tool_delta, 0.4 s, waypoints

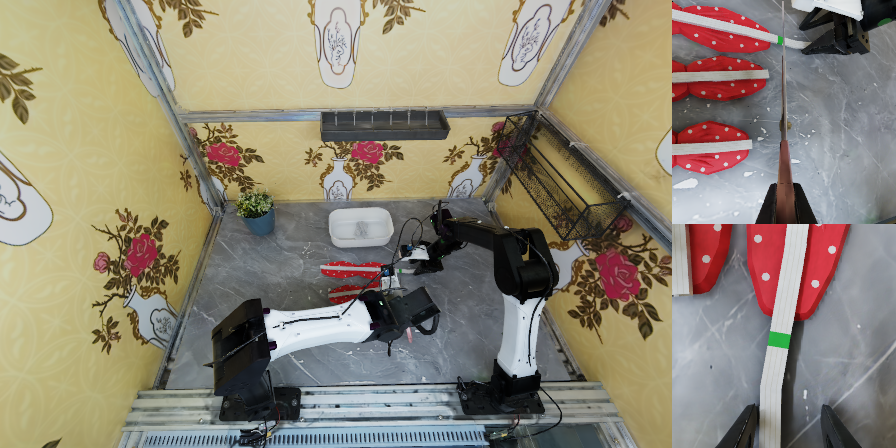R 261 833 524, -46 89 1, -7 -5 100, 43. L 155 696 317, 30 77 56, 94 -35 -3, 9. Camera 851, -1 75 66, 100 2 0

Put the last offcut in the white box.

R498487504505505502499 L500500500500500500491
